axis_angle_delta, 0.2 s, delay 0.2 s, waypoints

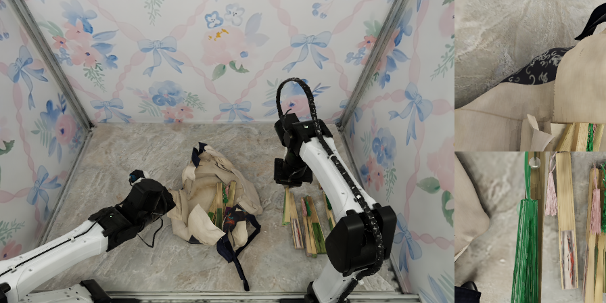R 306 -235 195, 8 -2 -100, -13 -99 1, 8. L 293 130 146, 73 -23 -64, 25 -79 56, 2. Camera -122 -52 876, 63 0 -77, 0 -100 0

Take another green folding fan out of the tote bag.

right position: -0.9 -0.7 -10.7; rotation: 0.00 0.39 0.92 6.6; gripper: 0.0
left position: 0.0 0.0 0.0; rotation: 0.59 0.16 0.79 0.5; gripper: 0.0
